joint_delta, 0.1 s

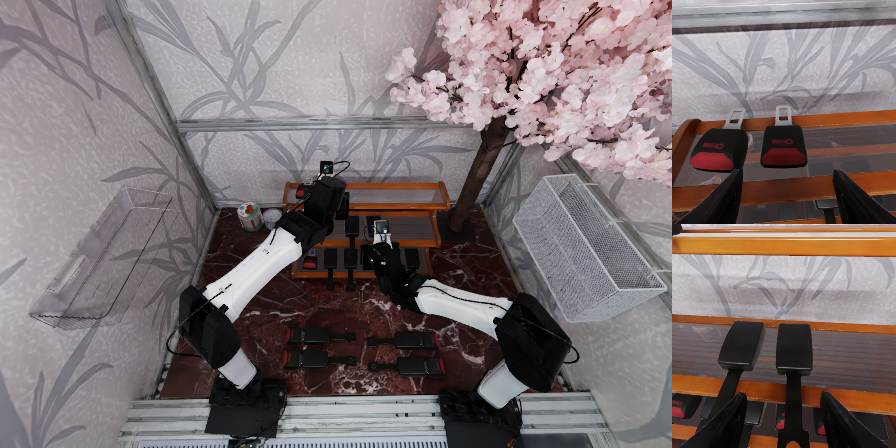R joints 48 95 58 11 36 17, 385 -29 200, 93 14 -35, 14 -99 -1, 62. L joints -33 93 91 -27 -30 -15, 440 112 335, 90 0 -43, -1 -100 -2, 71. Camera -125 51 905, 63 5 -77, 6 -100 -1

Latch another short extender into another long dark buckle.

R498508510488525510501 L500500500500500500501
